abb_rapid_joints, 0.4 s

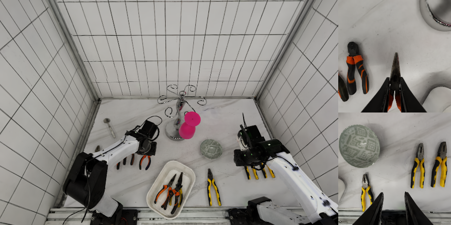R joints 13 61 53 -65 4 13, 210 -267 136, 29 0 -96, 0 -100 0, 39. L joints -27 89 57 -40 -6 -19, 299 170 69, 31 -5 -95, -14 -99 0, 19. Camera -132 57 884, 65 0 -76, -1 -100 -1
T_ROB_R: MoveAbsJ [13.2,61.4,52.6,-65.2,3.8,13.1], vmax, fine, tool0;
T_ROB_R: g_MoveTo 39.4;
T_ROB_L: MoveAbsJ [-27.1,88.9,56.5,-40.4,-6.2,-19.3], vmax, fine, tool0;
T_ROB_L: g_MoveTo 18.9;

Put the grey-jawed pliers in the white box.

T_ROB_R: g_MoveTo 39.7;
T_ROB_L: MoveAbsJ [-40.6,79.3,58.4,-53.0,-8.8,-27.4], vmax, fine, tool0;
T_ROB_L: g_MoveTo 0.0;
